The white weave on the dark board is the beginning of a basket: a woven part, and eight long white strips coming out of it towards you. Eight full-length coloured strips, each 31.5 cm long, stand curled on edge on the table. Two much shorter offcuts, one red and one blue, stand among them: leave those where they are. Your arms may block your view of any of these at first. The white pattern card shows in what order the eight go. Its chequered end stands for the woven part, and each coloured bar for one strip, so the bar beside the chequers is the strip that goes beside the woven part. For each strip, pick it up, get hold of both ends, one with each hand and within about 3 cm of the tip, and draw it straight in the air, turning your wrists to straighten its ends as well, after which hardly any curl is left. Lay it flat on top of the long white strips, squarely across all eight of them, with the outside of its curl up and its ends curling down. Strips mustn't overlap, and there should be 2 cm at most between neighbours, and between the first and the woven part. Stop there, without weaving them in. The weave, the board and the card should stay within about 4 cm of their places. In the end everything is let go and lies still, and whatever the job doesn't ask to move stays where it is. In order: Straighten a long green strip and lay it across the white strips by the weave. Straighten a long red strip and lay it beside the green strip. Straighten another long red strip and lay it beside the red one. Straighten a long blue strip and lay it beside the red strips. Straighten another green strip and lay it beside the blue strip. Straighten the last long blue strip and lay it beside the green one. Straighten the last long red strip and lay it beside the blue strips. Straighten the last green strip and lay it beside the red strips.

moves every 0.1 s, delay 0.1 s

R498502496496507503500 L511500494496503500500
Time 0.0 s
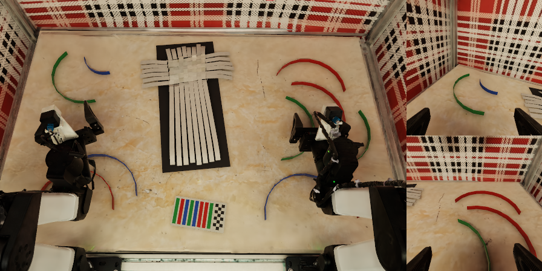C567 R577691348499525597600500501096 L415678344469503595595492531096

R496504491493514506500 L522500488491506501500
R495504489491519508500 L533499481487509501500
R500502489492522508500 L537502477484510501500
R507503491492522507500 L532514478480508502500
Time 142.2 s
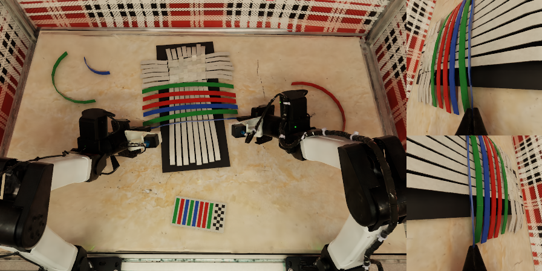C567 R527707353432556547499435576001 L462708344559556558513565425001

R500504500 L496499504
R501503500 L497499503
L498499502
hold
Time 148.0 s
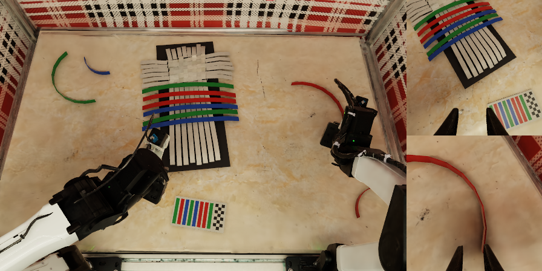C567 R600708342528576559591498459026 L476678305528577557589501455031

R513501500499511501500
R512500500499510501500
R513500500499510501500
R510498500500508500500
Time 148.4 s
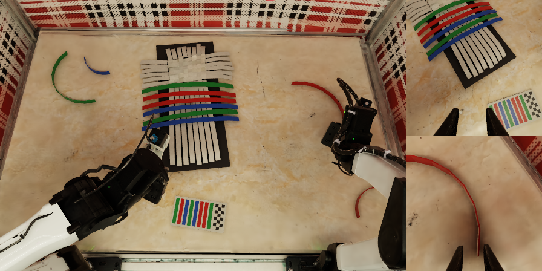C567 R603710342530578555588500452026 L476678305528577557589501455031

R508496501500506500500
R506495501500504499500
R506495501
R505495501
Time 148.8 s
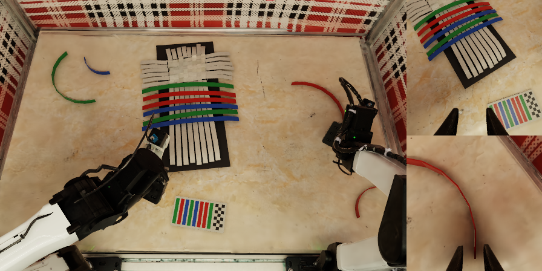C567 R603710342531579553586501449026 L476678305528577557589501455031

R505495501
R505495501
R503497501
R502498500
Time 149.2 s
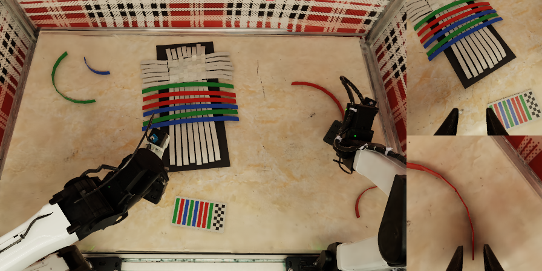C567 R604709342533578553585499447026 L476678305528577557589501455031

hold
hold
hold
hold
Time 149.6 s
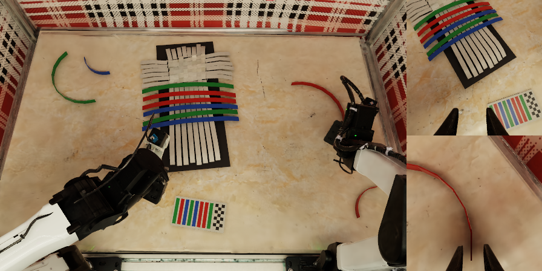C567 R605709342534578552585499447026 L476678305528577557589501455031

R499505501
R499511501
R499515501
R499517500
R499515499
R499513498
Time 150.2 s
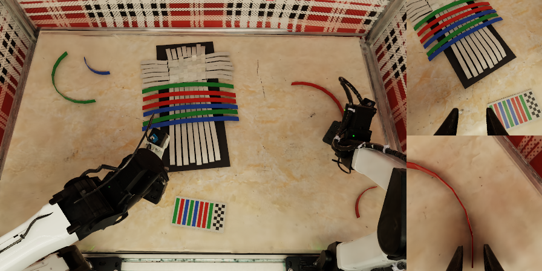C567 R605712343534578552585499447026 L476678305528577557589501455031

R499510498501501500487
R498508497501501500487
R498507496500500500493
R498507496
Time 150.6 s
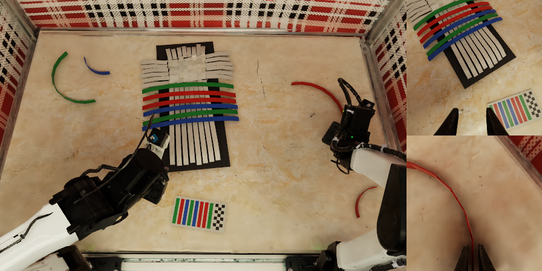C567 R605713343534578553584499446014 L476678305528577557589501455031

R498507496
R497507496
R498506496499500501487
R499504498500500500487
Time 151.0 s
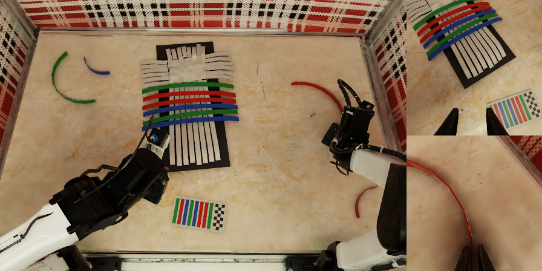C567 R605714342534578552584499446004 L476678305528577557589501455031

hold
hold
hold
hold
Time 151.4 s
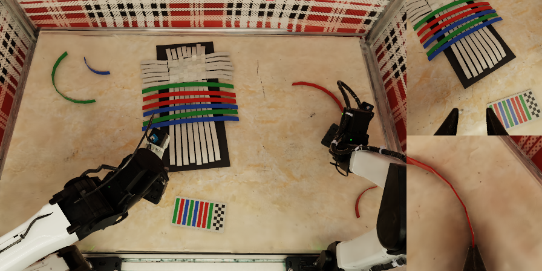C567 R605714342535577553584499446001 L476678305528577557589501455031

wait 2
R500488499500500502500
R500476499501500504500
R499454499503499507500
R498433503506498509500
R487423501507490508500
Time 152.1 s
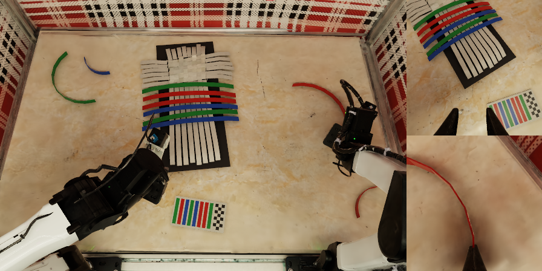C567 R605706341532578554584503446001 L476678305528577557589501455031

R474428493503482506500
R461456481498478504500
R454479475496477502500
R450492474496478502500
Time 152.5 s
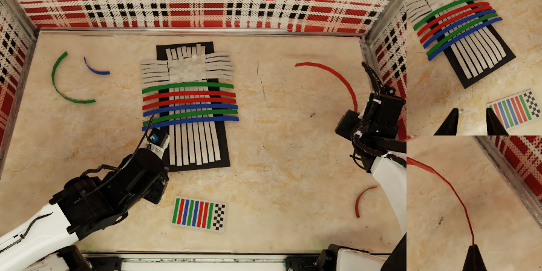C567 R601689341523575562589510455001 L476678305528577557589501455031

R461498480496483501500
R464498481498484501500
R463496481499484501500
R455496477500481501500
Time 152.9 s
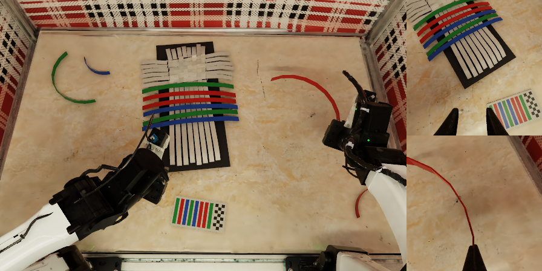C567 R588689334511578561595509471001 L476678305528577557589500455031

R465493483501485501500
R466494483501485500500
R464495482501484500500
R457496478500482500500
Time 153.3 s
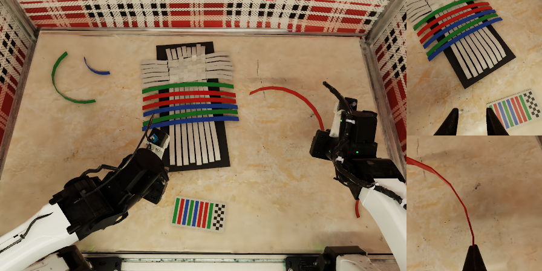C567 R576689329502578563599509486001 L476678305528577557589500455031

R468495483501486500500
R469495483501487500500
R467496481500486500500
R459496477500483500500
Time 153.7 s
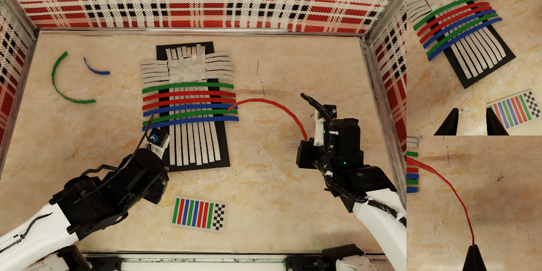C567 R566689325494578562600509499001 L476678305528577557589500455031

R471495482501488501500
R472496482501489501500
R470496481501489501500
R461496477501485501500
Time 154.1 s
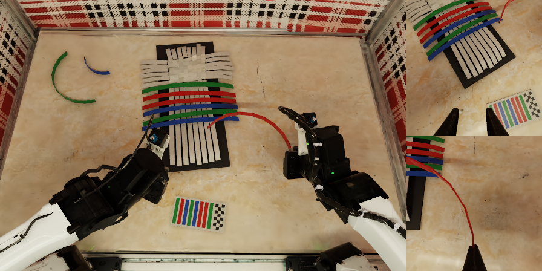C567 R554689319483578560598509516001 L476678305528577557589500455031

R472495483501489501500
R474495483501490501500
R473495484501491500500
R469495482501489501500
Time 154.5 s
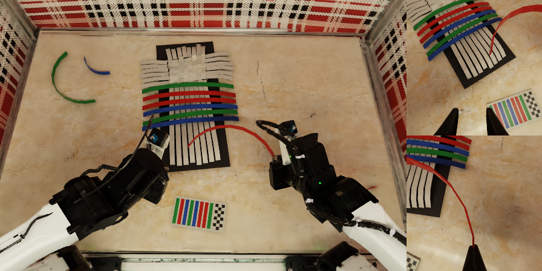C567 R543689313475578557595509529001 L476678305528577557589500455031

R473495484501490501500
R484495491500495501500
R486495493501495501500
R487494494501496501500
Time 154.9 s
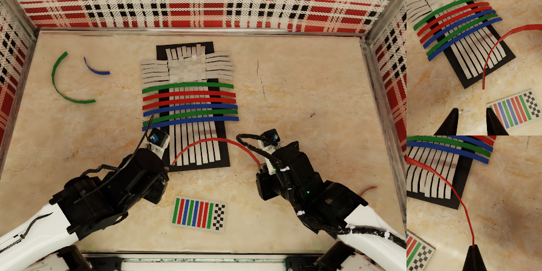C567 R537690309471579554592509537001 L476678305528577557589500455031

R485492494502495501500
R486492495502495502500
R487491497502496502500
R488490498502496502500
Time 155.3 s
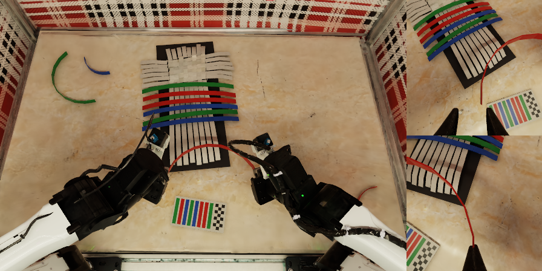C567 R534691307469579552591508541001 L476678305528577557589500455031

R487489498502496503500
R486488499503496503500
R487486500503497504500
R489486501503498503500
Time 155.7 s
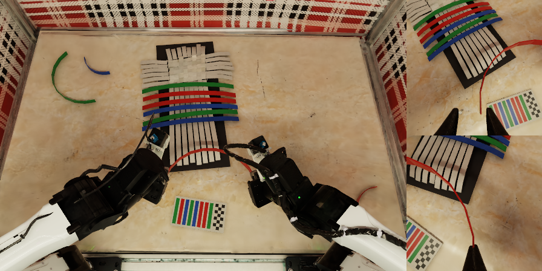C567 R532692305468580550589508544001 L476678305528577557589500455031

R492486503503499504500
R493485504503499504500
R493485504503499504500
R493485504503499504500
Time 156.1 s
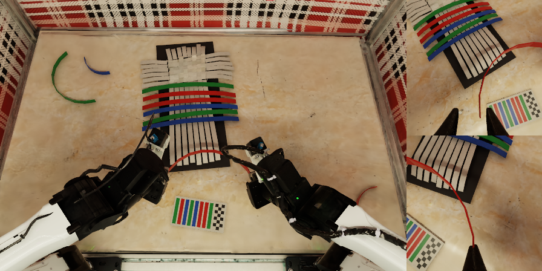C567 R531691305468580550589508544001 L476678305528577557589500455031

R494486503503499503500
R495490501502499503500
R497495500
R498497499
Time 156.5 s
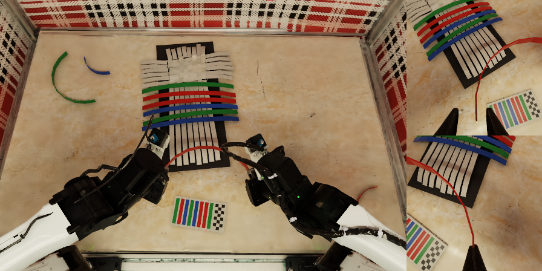C567 R530688306466578552589509545001 L476678305528577557589500455031

R499499499
hold
hold
hold
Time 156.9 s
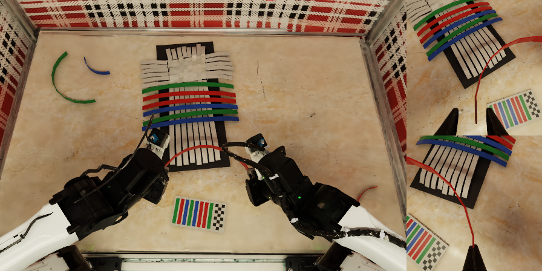C567 R530688306465578552589510545001 L476678305528577557589500455031

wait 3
L501507499499499502500
L501513498499499504500
L501517498498499505500
L500518498499498505500
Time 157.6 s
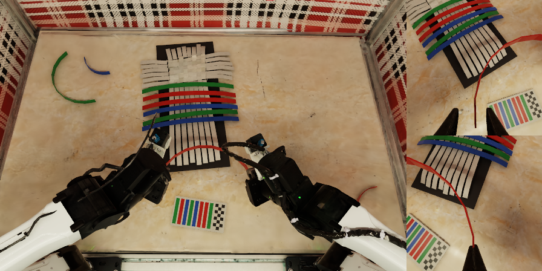C567 R530688306464578552589510545001 L477680305527579556589502455031

L498516498499497505500
L497516497499497504500
L496512498499498504482
L495510498500498503482
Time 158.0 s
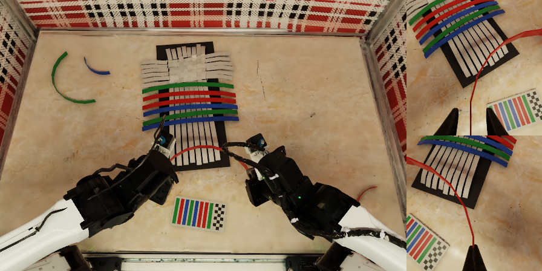C567 R530688306464578552589510545001 L478682305524580555590503456024

L495508498500499503490
L495508498
L495508497500499503500
L495508497500499503500
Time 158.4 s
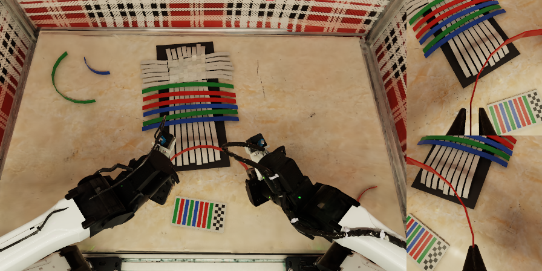C567 R530688306464578552589510545001 L478683305524580555590504456014

L496506497500499502487
L497503499500499501487
L498501500
hold
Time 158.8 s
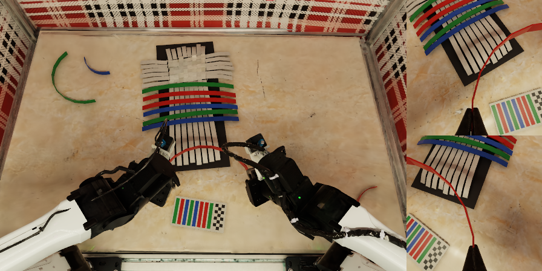C567 R530688306464578552589510545001 L477684305522580555590505457001

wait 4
R505502501501493499500 L493502500500507500500
R510504501502485498500 L488504500500515500500
R513505501503478497500 L487506500500522500500
R513506502504475496500 L490506499499527501500
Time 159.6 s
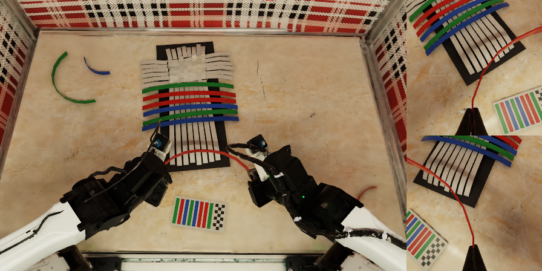C567 R531688306459577549583510554001 L474685305527579554587504451001

R512508500504473495500 L493509497499530502500
R511510498504472495500 L493511496498531503500
R510510497503472494500 L493512494499531503500
R508510497503472494500 L493513493498531503500
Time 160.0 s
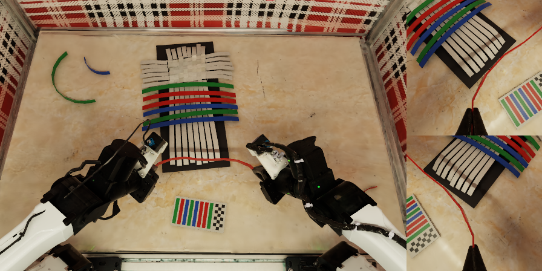C567 R534689307447574541567506574001 L472685307542578546572503430001

R507511497502472494500 L494514492498531503500
R508509497502473494500 L495513493498531503500
R508507497502473494500 L496511493499531502500
R507505496502473495500 L496509494499530502500
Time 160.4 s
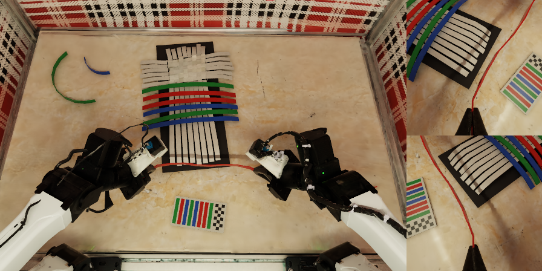C567 R535692307440575528544502590001 L470689307553578533549503413001

R510507497501474493500 L492510495499529504500
R513509497500474492500 L488512495499529506500
R516512495499474491500 L485514494498529507500
R518514493498474489500 L483515493497528509500
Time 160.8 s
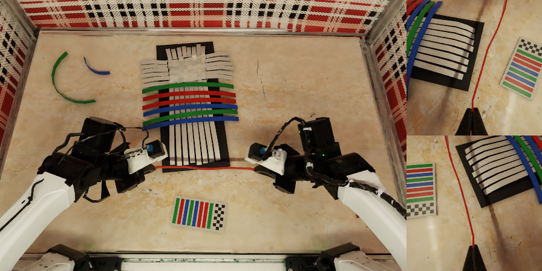C567 R535693309436576515520497598001 L470691308560578518524504403001

R521515491497475488500 L480517491496528510500
R523516489496475486500 L477519489496527512500
R531520488494488483500 L469523488495514515500
R538524487493500480500 L462527487495501518500
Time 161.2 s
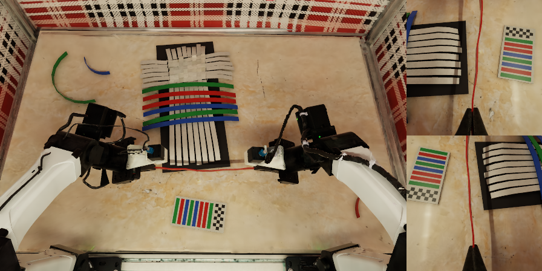C567 R535694310437577503495492600001 L470693309562578504498507400001

R545527486493512478500 L455530488494490521500
R552532487492519474500 L448535489494482524500
R552530489492519474500 L447533491493482525500
R552529492492518473500 L447531492492483526500
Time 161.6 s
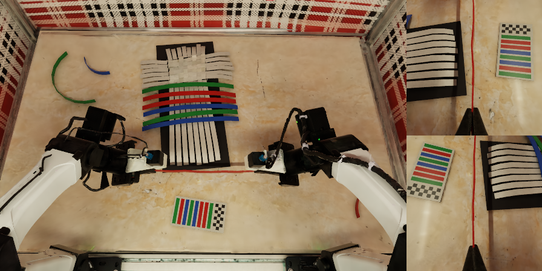C567 R535695308436577505497491600001 L470695307564577507499509400001

R544528507497515476500 L450529505497484523500
R537528519502513480500 L453528515503485521500
R537528517501512480500 L452528513502486521500
R529526523504510483500 L456525519505486519500
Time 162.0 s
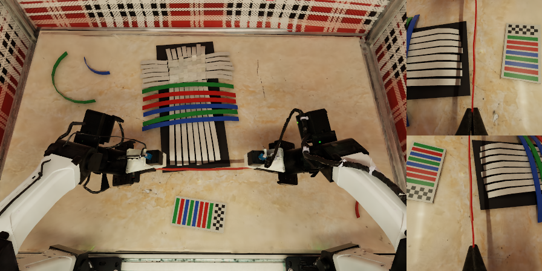C567 R535695312436576512500484599001 L470695310565575513502515401001

R521524528506508487500 L460522525508487516500
R521524526505508488500 L463522523507488515500
R513520530508506491500 L469518526510490512500
R506516533511504494500 L475515529513492508500
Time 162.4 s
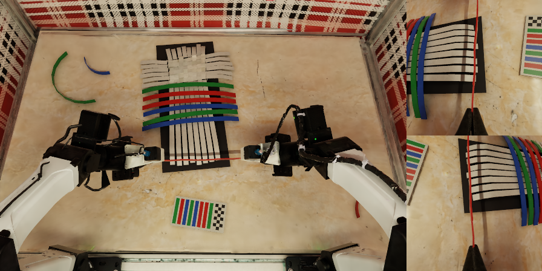C567 R533696319435574519500475597001 L468696316563574522506524403001

R507516527509504494500 L477515525510492507500
R499513528511502498500 L484513526512495504500
R491510530514499501500 L492509529516497501500
R490514536516498502500 L490514533518497502500
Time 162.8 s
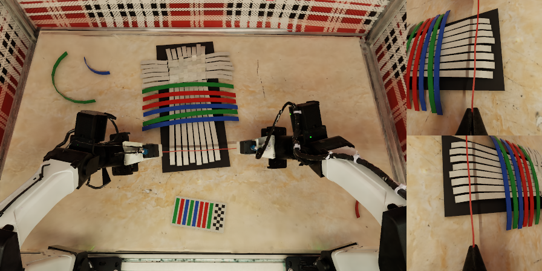C567 R531698328435570529500462592001 L466698323562570535510538408001

R491516536517498502500 L490515533519497502500
R493514534516499501500 L491512532519497502500
R495508526514499501500 L493506526516498501500
R496506523512499501500 L494504524514498501500
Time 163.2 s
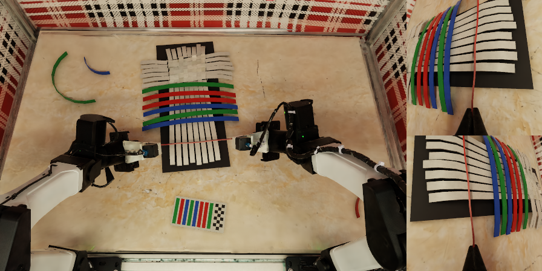C567 R529703337433564538499449586001 L464704330560565547512551415001

R497507519510499501500 L494504521512498501500
R497510516508499501500 L494507517510498501500
R497510512506499500500 L495507514509499501500
R497509510506499500500 L495505513508499501500
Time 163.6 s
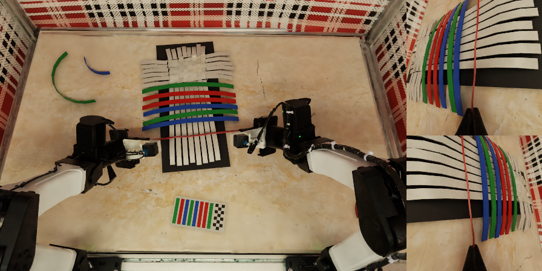C567 R528705342433560544499441580001 L463706335559560554513559420001

R498508510505499500500 L496504512508499501500
R498509509504499500500 L495505511507499501500
R498511508504499500500 L496506510507499501500
R498509506 L496505508505500501500
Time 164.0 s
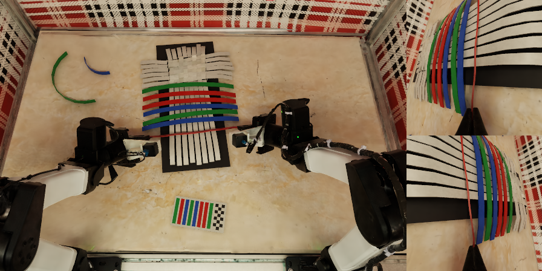C567 R528706345432557547499436577001 L462707337559557558514563424001

R499508503 L497503506504500501500
R500506501 L497501505
R500507500 L497502503
R500509498 L498503502
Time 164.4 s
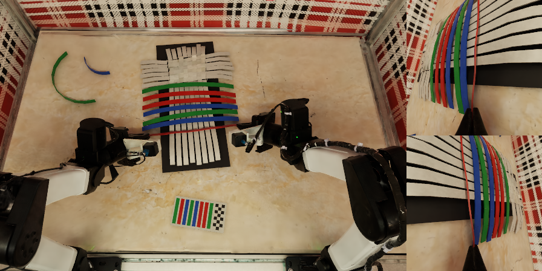C567 R527705346432555548499434575001 L462707338558555560514566426001

R500509498 L498504501
R500508498 L498503501
R500506498 L498502501
R501504499 L498500501
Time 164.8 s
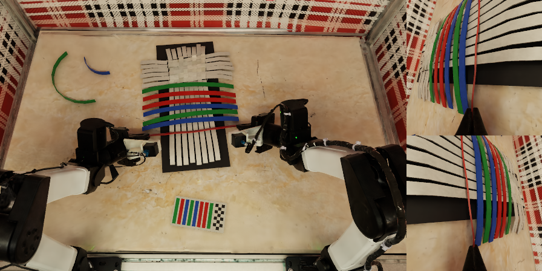C567 R527707346432556547499434575001 L462708338558555560513566426001

R501502499
hold
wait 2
R499504505 L499503506
R498508510 L498506511
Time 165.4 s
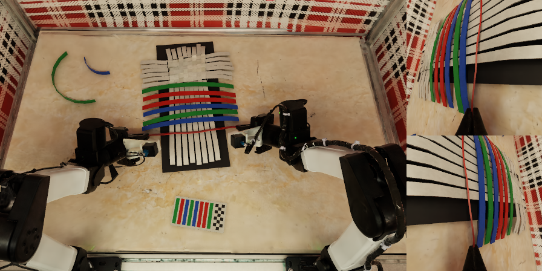C567 R527707346432556547498435576001 L462708338558555560513566426001

R498509511 L498506512
R498506510 L500503511
R499505504 L501503505
R500505501 L502503503
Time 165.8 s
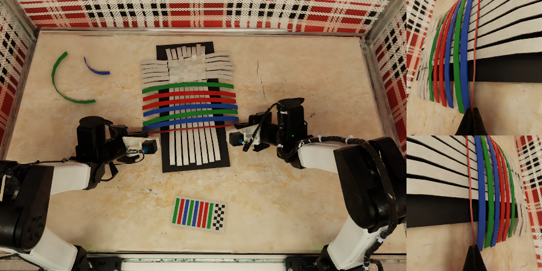C567 R526709349432555548498434575001 L461710341558554561514566427001

R500505500 L502503501
R501505500 L502503501
R501505500498500500526 L502503500498501500526
R501505499497500500526 L502503500498501500526
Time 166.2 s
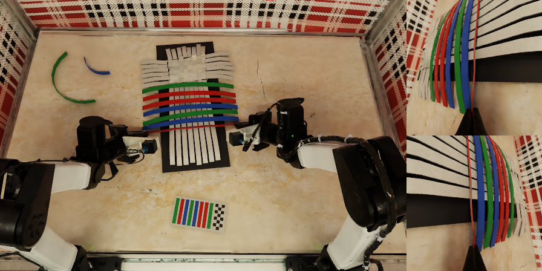C567 R526710349432556547498434575008 L460710342557555561514567427009

R500503500498500500518 L503501500499501500518
R500495502 L506496501
R500494503 L506494501
R499494503 L505495501
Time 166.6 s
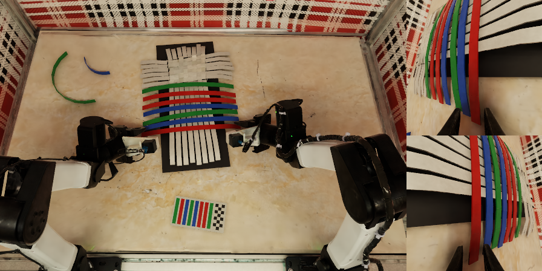C567 R526712348432558546498436577026 L460712342556556561515566426026

R505486497 L499487493
R511477492 L494478486
R514470486498506503500 L492475483495496496500
R514466480495511505500 L491480482489491493500
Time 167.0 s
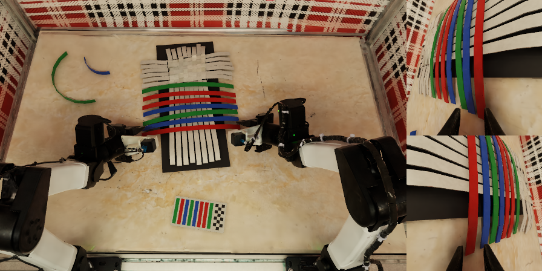C567 R529708347433557547500436577026 L458705341556554563515568428026

R509472475490516507500 L491493482481487491500
R508479474487520507500 L488501484477483490500
R506483473485523507500 L485500491477480490500
R502485472484524507500 L483496497478478490500
